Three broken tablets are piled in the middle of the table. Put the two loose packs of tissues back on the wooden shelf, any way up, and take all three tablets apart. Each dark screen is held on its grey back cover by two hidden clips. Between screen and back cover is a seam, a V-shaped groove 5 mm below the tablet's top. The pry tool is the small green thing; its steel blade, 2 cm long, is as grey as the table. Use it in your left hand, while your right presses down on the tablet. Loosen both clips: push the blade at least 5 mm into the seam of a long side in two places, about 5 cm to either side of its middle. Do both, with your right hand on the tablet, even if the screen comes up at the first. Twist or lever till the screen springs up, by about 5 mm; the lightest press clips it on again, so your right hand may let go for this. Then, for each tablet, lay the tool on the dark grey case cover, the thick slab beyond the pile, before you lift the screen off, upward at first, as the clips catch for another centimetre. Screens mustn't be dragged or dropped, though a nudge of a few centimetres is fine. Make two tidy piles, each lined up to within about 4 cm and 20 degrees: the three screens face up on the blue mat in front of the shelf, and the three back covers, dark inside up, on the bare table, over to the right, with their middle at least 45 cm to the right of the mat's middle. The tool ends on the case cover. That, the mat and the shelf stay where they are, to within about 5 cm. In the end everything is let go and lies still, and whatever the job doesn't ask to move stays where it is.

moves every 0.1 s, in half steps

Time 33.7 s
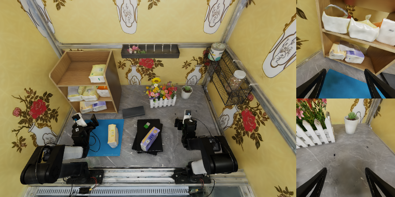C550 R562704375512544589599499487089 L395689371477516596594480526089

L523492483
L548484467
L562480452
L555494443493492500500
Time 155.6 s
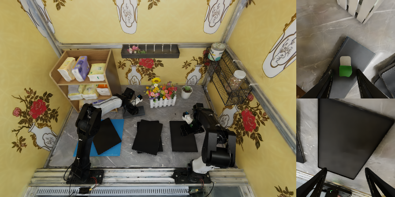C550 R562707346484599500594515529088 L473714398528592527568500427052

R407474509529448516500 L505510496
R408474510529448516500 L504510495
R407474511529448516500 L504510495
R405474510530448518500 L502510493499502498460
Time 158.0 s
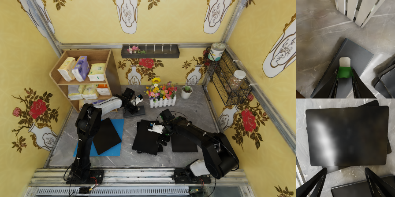C550 R516707342464593509528501596088 L474714399532591528567500426028

R473472507507492512500 L494506492
R473474507505492514500 L494508492
R475474506505492514500 L494506492
R475474506505492514500 L494508492
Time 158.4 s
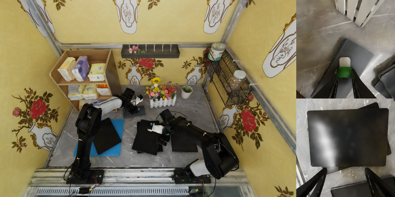C550 R515707342463592509527502596088 L474714399532591528567500426028

R478474507505494511500 L494508492
R482476509506496508500 L494508492
R487480509505498506500 L494506492
R493486508 L494506492
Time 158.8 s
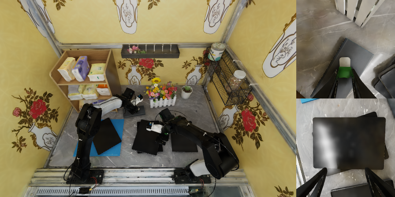C550 R513705342459591509524502597088 L474714399532591528567500426028

R498492504 L494508492
R501496502 L494506492
R501498502 L494508492
L494506492
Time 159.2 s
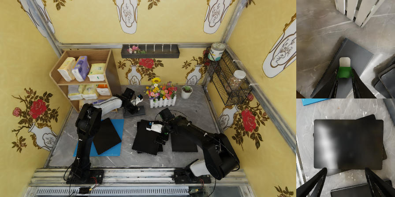C550 R512704343458590509524501597088 L474714399532591528567500426028

L494508492
L494508492
L495482494
L496456495
L498432497
L505408506
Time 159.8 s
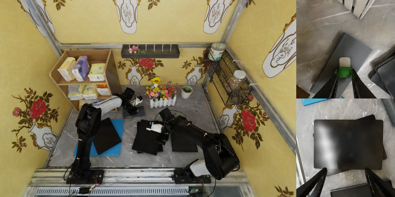C550 R512704343458590509524501597088 L472714395528594521567497426028

L509400508512508496490
L510398507517518493490
L505412489519532489490
L503410480521542485490
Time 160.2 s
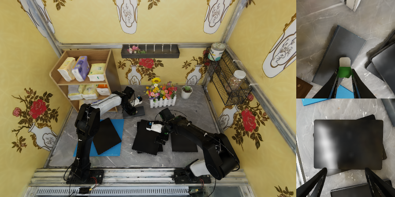C550 R512704343458590509524501597088 L470710390525596513560495420028

L504410472523550481490
L505416476525552479490
L503424478523552478490
L502428476523552478490
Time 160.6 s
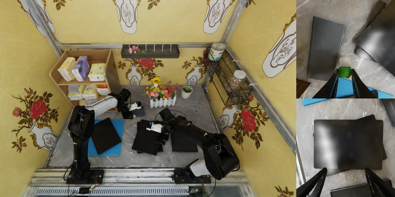C550 R512704343458590509524501597088 L467708380529596505539493408028

L504430475523554478490
L504432475523554478490
L507438475523554478490
L507444475521554477490
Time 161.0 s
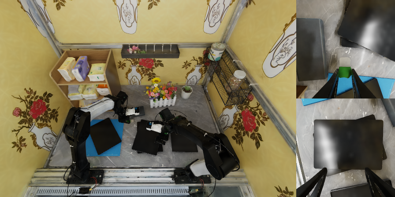C550 R512704343458590509524501597088 L464708370532595496514491401028

L509458471521550477490
L510466473521544477490
L512470476522538479490
L521460502523526478490
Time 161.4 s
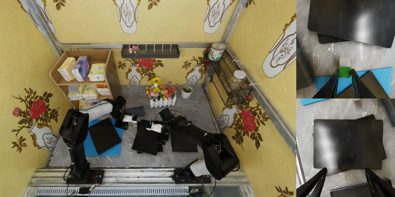C550 R512704343458590510524501597088 L460711360531594486493487401028

L528458514526520478490
L531460519525516477490
L529464516523516478490
L531462519523514478490
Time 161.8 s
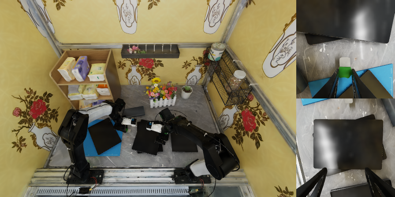C550 R512704343458590510524501597088 L459713356531593483485487402028

L534460522523512478490
L535460524525510479490
L537460523523510478490
L534460522523510478490
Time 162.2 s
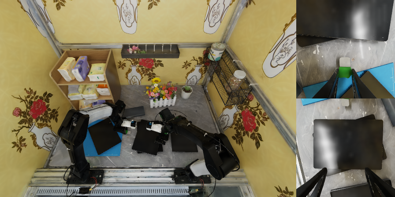C550 R512704343458590510524501597088 L459715354531593481480487403028

L535458527523508478490
L535454531525506479490
L538452534525504479490
L536450536523504481490
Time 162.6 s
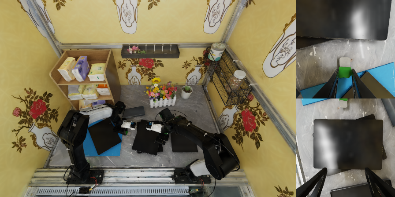C550 R512704343458590510524501597088 L459716353531593481478488403028

L534452537522502479490
L534452537520502480490
L534452537520500480490
L530456535520500483490
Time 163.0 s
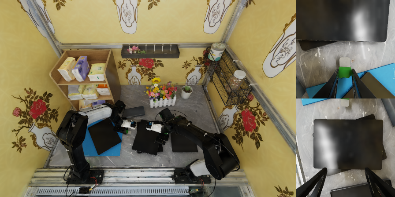C550 R512704343458590510524501597088 L461713355535593485477493403028

L524466529515500487490
L516480518508500491490
L508496507
hold
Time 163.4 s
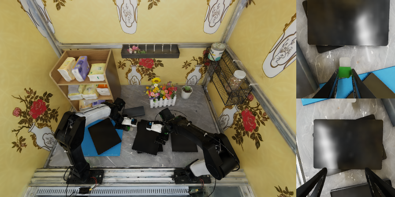C550 R512704343458590510524501597088 L463709358540591490476500403028

hold
L498504497
L498502497
L498504497
L498502497
L498504497
L498502497
L498502497
L498502497
R496520501 L503508515
R488540501500504500500 L509512533500498503490
R487552502 L515516548500496503490
R489564495 L515524554497494502490
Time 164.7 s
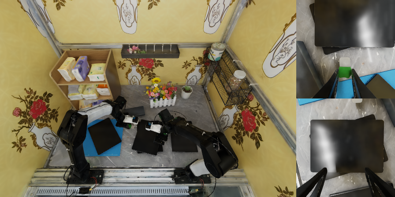C550 R511706344458590511525500597088 L466709362540591491476501403028

R493548498 L506524535495494504490
R496536498 L504522532495494504490
R498528497 L503520528495494504490
R500530493 L504518532495494504490
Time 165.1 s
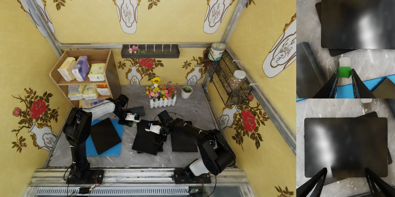C550 R510710344458590512526500597088 L468711367541591492477502403028

R502530489 L502520526495494504490
R503532488 L500522517495494504490
R507532485 L499524513495494504490
R510534483 L501526512495494504490
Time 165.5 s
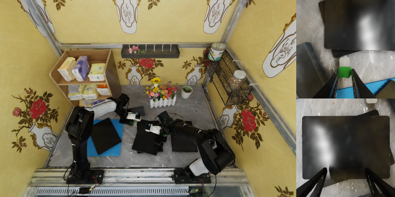C550 R510712344457590512526499597088 L469712369540591491478501402028

R510536483 L505526511496496505490
R510536483 L507526510498496504490
R509532486 L507522510
R509528488 L504520509
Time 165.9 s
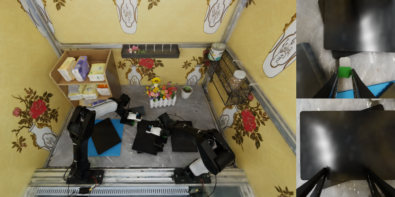C550 R511714343458590512526500597088 L470713370540591491479500402028

R507522490 L502520509
R506522491 L499518508
R506522488 L497518510
R506522488 L499518508
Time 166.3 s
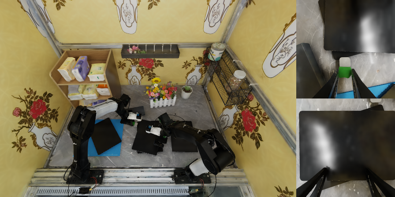C550 R511714343457589512526499597088 L471714370540591491479499402028

R506520488 L498516507
R509520488496500495500 L498508507
R509520488495502494500 L498502507
R509520488495502494500 L499500506
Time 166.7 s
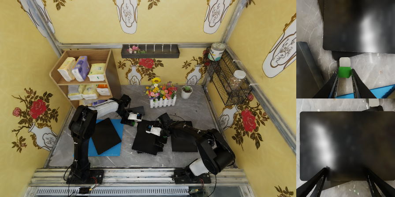C550 R511714343456589512526500597088 L471716371539592491480499402028

R510520490495500494500
R510520490496500495500
R510520490497500492500
R510520490497500492500
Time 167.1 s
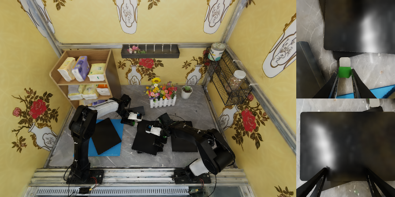C550 R511714343456589512526500596088 L471716371539592492480499402028

R512520489497500492500
R511520487495500494500
R513522488495500494500 L505500494500502500490
R516524488495500494500 L513500488500504500490
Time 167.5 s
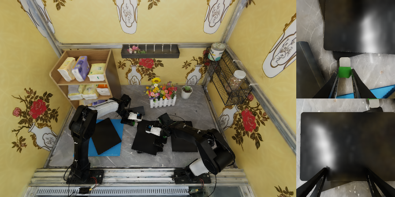C550 R510714343455589512526500596088 L471716371539592491480499402028

R516524488497500492500 L518500484500506500490
R516524488496500491500 L520500483500508500490
R518524487496500491500 L518500484500506500490
R518524487496500491500 L515500487500506500490
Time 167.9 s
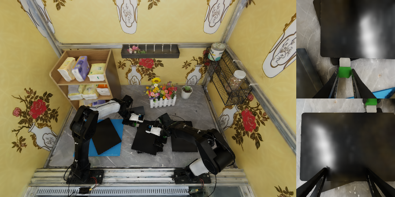C550 R510714343454588512526500596088 L473716369539592490477499403028

R518524487495500489500 L510500490
R518524487495500489500 L507498492
R518524487495500489500 L513494488
R518524487495500489500 L520492483499500498490
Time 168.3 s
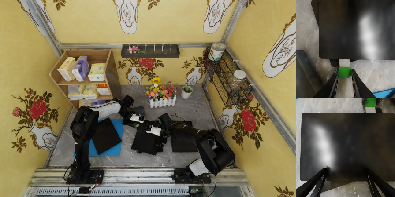C550 R510714343454588512526500596088 L474716368537592490476500403028

R518524487495500489500 L517490475
R518524487495500489500 L515490469
R518524487495500489500 L513492463
R518524487495500489500 L512492459496504495490
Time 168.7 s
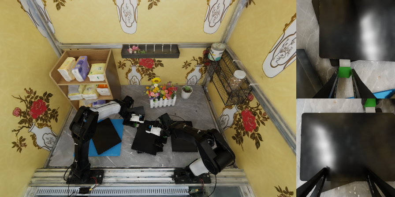C550 R510714343454588512526500596088 L474716368537593493478501402028

R518524487495500489500 L512492456496504495490
R518524487495500489500 L512492456494506495490
R518524487495500489500 L512492456492506496490
R518524487495500489500 L513494463490506497490
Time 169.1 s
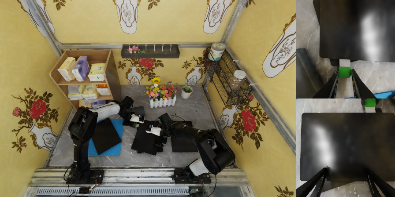C550 R510714343454588512526500596088 L474716368537593495479503402028

R518524487495500489500 L514498468490506497490
R518524487495500489500 L515498469490506497490
R518524487495500489500 L516498471490506497490
R518524487495500489500 L515498469490506497490
R518524487495500489500 L515498469490508497490
R518524487495500489500 L515498469491506494490
R518524487495500489500 L515498469491506494490
R518524487495500489500 L513498471491506494490
R518524487495500489500 L514500472492506496490
R518524487495500489500 L514498472492506496490
R518524487495500489500 L513500473492506496490
R518524487495500489500 L511498475492506496490
